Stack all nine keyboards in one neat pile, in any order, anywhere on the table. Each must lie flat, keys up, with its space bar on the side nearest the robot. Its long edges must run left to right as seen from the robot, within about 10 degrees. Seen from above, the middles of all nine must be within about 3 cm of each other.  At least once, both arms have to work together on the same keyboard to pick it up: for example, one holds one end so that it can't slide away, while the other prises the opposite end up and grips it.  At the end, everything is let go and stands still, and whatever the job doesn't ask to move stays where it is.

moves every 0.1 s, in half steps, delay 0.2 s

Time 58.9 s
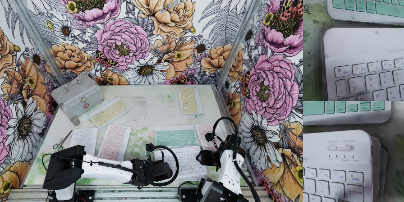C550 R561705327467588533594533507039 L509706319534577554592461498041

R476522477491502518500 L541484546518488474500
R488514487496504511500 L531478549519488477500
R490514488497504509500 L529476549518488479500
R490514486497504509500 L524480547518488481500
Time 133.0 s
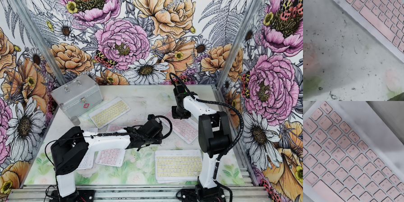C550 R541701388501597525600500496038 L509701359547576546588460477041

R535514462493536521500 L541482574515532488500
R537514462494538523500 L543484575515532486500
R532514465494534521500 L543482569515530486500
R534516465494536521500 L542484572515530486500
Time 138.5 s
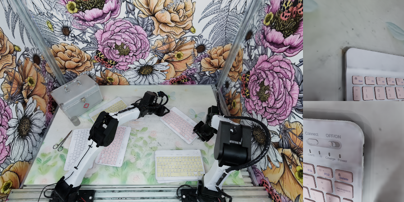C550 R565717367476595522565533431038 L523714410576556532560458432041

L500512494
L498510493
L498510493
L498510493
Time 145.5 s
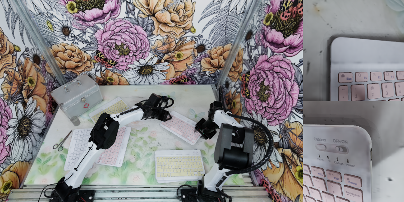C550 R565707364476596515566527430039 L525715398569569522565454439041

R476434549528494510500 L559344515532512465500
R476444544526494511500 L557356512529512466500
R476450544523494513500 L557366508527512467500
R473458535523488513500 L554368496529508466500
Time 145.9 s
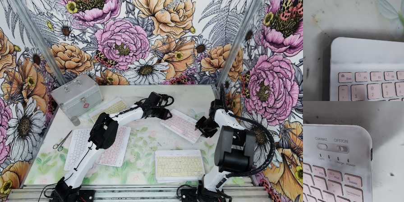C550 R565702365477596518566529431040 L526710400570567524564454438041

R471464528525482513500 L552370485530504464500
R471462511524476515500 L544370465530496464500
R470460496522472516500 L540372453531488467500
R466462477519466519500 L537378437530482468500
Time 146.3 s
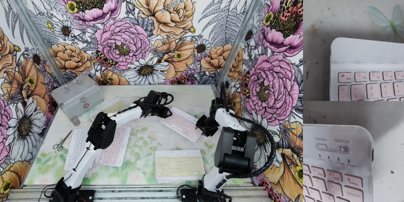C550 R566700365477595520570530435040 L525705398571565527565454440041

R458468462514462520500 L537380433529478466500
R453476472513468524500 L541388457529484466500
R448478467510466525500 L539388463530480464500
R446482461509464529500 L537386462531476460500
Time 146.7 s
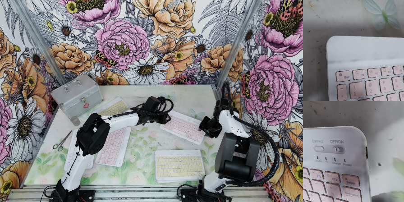C550 R568696359478596519578529444040 L521702384566567535572456447041

R442484454506466530500 L530386458531476460500
R439488444504466531500 L529382460532472458500
R437492439503466533500 L526378469534466457500
R434496430499464533500 L523376472536462453500
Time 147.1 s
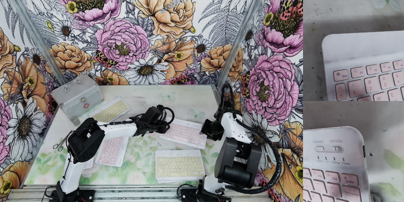C550 R569695355478596519585529456040 L519704370560569540578458455041

R436496441496474535500 L529372502536468453500
R435500438494476534500 L528374512537466451500
R436504430492476535500 L524378515537462450500
R434508417487474536500 L518384498535458451500
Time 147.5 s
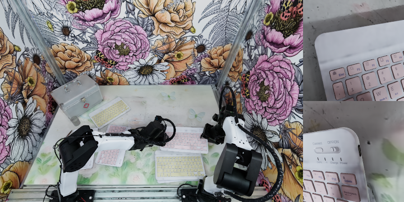C550 R568695350476595519590529469040 L516704356554571545583460462042

R439504427486480533500 L523380519535462451500
R440504425484480533500 L521384525535458451500
R437506416482480532500 L517390525533454450500
R438510408480482533500 L513394517532454452500
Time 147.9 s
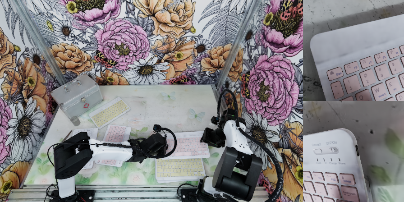C550 R567696345473595517593530479040 L515705344551570550586461467042

R438508401478480531500 L510400512530450453500
R438506399476480532500 L507404511527446454500
R438504408476482532500 L504406529526450456500
R437504403474482531500 L501412526526448458500
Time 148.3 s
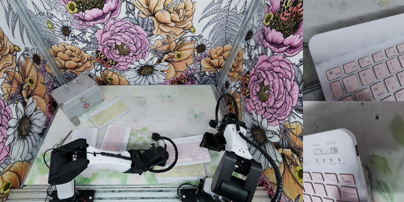C550 R566698339471595514594531488040 L514705332546569555588461474042

R436504399474482531500 L496418524527442461500
R438502395475482529500 L500418513527442461500
R443502399475484527500 L508416507527444459500
R449518416474492525500 L514436537529454461500
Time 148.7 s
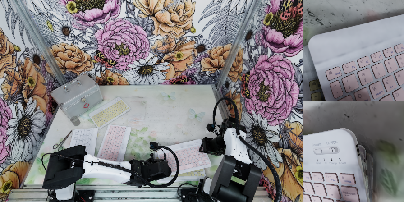C550 R563699332468594510595533497040 L512705320542569559590460482042

R455536429472498524500 L519460566530460464500
R457532436473502522500 L518466585530464468500
R479526452479502512500 L495484596529464483500
R496520469485502501500 L476498596532464494500
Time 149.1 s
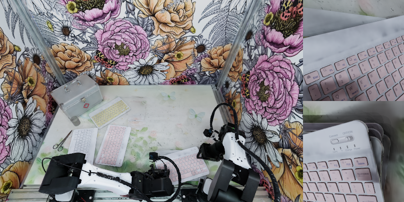C550 R559703326461592504592539499040 L516702312546565560586451486042

R500522470485500499500 L469502597530464498500
R501524468484500498500 L464506595532464501500
R502524465481500500500 L460510594530464504500
R503522463482500498500 L459510591530466506500
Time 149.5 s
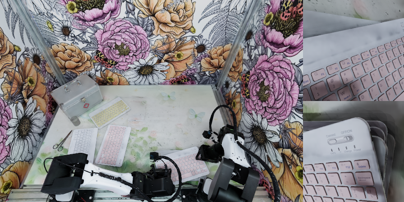C550 R559704327462592506592538500040 L516703313546564562586451486042

R505520462480500495500 L454510592529466508500
R508518460481500493500 L451512591528466510500
R508518460480502495500 L451512591528466510500
R509514458480502497500 L449508590529466508500
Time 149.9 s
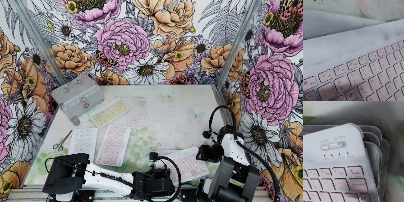C550 R561706328464593507593536500040 L515705314544565562588454486042

R511512457480502497500 L447504589530468506500
R514510456479500499500 L444500590530468506500
R516508457479500499500 L438500590531468507500
R509506458479500499500 L440500591529468508500
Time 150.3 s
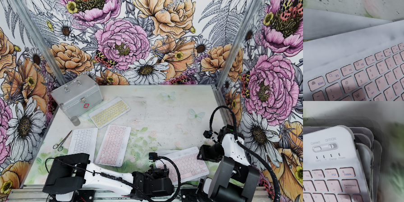C550 R563706328466594508594534500040 L514706314543565562588454487041

R503504461481500500500 L440500589529468508500
R500502464481500500500 L445500589528468510500
R498502463482500502500 L445500589528468510500
R498502463482500502500 L447500587528468510500
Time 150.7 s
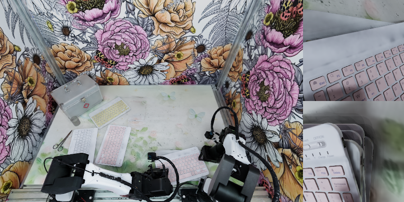C550 R564707327467594507594533500040 L513706314544564563587453487041

R498502463482500502500 L446500587528468510500
R497502467482500502500 L449498582528470510500
R497500473487500502500 L457498565526476509500
R498500482491500501500 L467498545522482510500
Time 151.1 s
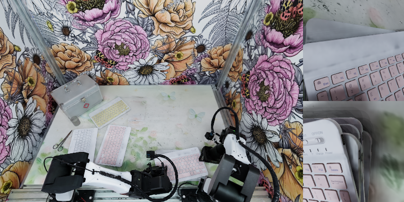C550 R564707325467594503594533499040 L511705320540562567588454491041

R499498491 L477500528518486509500
L485498518514490507500
L490498511509494505500
L495498507505496504500
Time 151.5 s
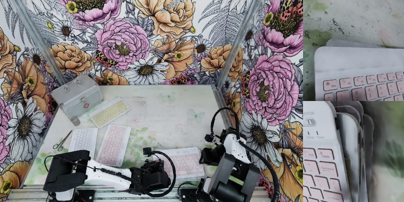C550 R564707323466594499594534497040 L507705324534558574590457493041

L502496501
L507496498
L510494497
L512494496498502493500
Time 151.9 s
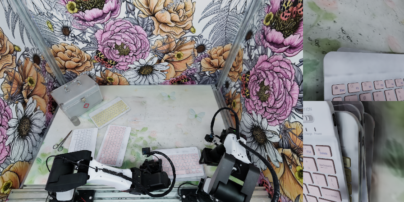C550 R564707322466594498594534497040 L505706326529557577592461494041

L517488493497502490500
L522482493498504487500
L521482495498502487500
L518482496498502487500
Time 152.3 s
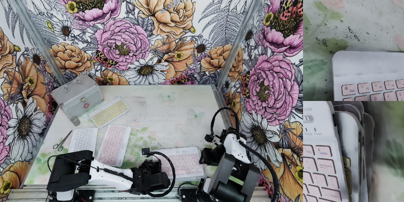C550 R564707323466594499594534497040 L504708326527559576593464494041

L514484497500502489500
L511484498501502492500
L510486497500500494500
L506486500
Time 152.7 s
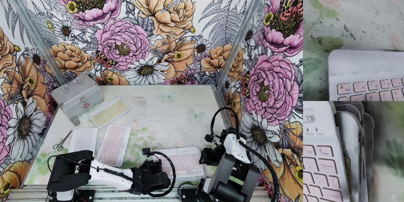C550 R564707323466594499594534497040 L505707326529558576592461494041

L504488501
L504488501
L504488499
L504490499
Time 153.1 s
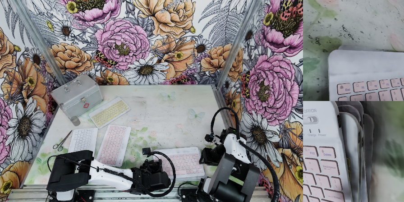C550 R564707323466594499594534498040 L506707326530558576592461494041

L502494501
L496502501
L491508501
L492508499
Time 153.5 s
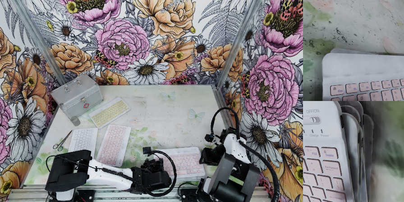C550 R564707323466594499594534498040 L507705326531557576591458494041

R497486501 L492494499
R498472499 L492480499
R498452499 L493458502
R496440492 L497440501
R492458487494500504500 L487452502495508502500
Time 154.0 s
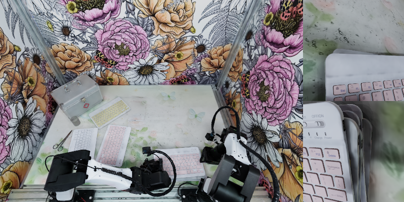C550 R565703325468595502595532498040 L506703326530558576591459494041

R490480481492500506500 L470476500488518509500
R487498478489500507500 L448502498479530516500
R491500484492500506500 L432520499475538523500
R491502488494500504500 L431528497470546523500
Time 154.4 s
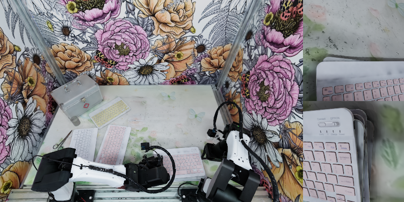C550 R565698325468595502595532498040 L504693326536559572589456491041

R493502489495500502500 L438526489468550523500
R494502492 L442528484467554520500
R496502494 L442530479467556520500
R498502495 L439534476467558522500
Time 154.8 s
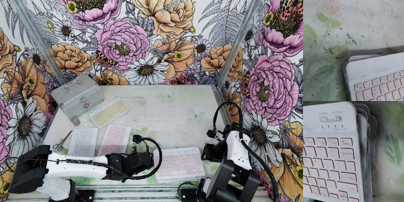C550 R564698324467594500594533498040 L493693328543571556590459482041

R497502497 L437534473465558521500
R499502497 L439534470465560521500
L436534466464560519500
L434532464462562518500
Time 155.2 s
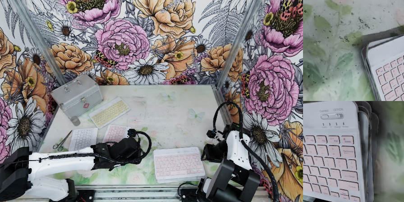C550 R564698323467594500594533498040 L482694330547581535588462470041

L436526464463562514500
L440516466464562512500
L446512468463562508500
L444518467462562510500
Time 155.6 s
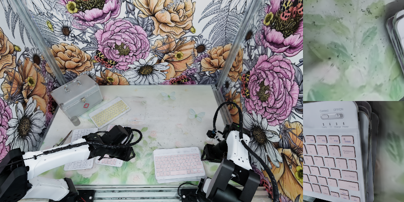C550 R564698323467594500594533498040 L471697329545589511583463458041

L440522466460560511500
L437522463458560510500
L436518464459558509500
L434518464457558506500
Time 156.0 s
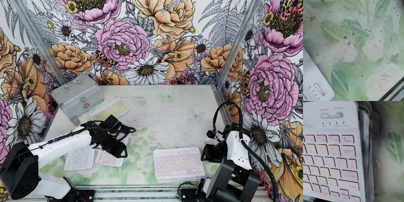C550 R564698323467594500594533498040 L461699329539591487575461446041

L434516464457556506500
L436516464457552506500
L444512465460546505500
L450510467464540504500
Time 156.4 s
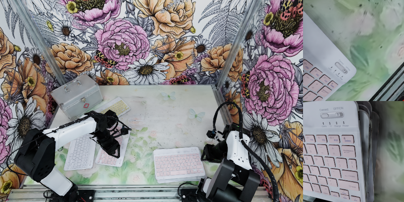C550 R564698323467594499594533498040 L452702330528589466563456437041

L464506470473530503500
L468506471475524504500
L471506475477520505500
L469508478476518506500
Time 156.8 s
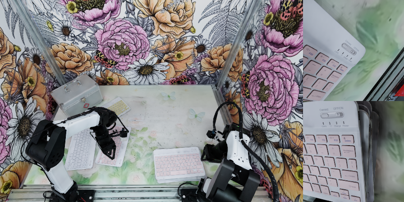C550 R564698323467594499594533498040 L447703328521586454554451432041

L471508479476516506500
L471506479475516506500
L472506477475516506500
L474506478477514505500
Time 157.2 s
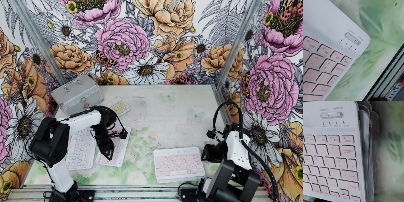C550 R564698323467594499594533498040 L444705328516585449550449430041

L481502476479510505500
L485500476480506503500
L489498477482504502500
L491500478482502502500
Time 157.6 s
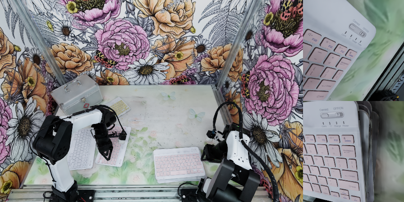C550 R564698323467594499594533498040 L442705328512584447547448429041

L491500478482502502500
L491500478482500502500
L494498481484500503500
L497498486489500500500
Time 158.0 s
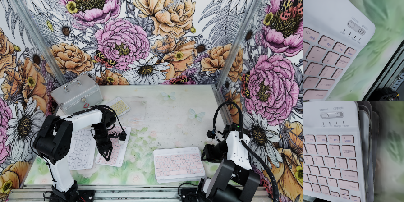C550 R564698323467594499594533498040 L441706327511582444546446430041

L501496492494500500500
L501496496
L503498499
L504500499
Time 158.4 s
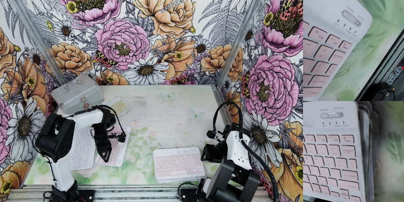C550 R564698323467594499594533498040 L440705325509580440547443432041

L504500501
hold
hold
hold
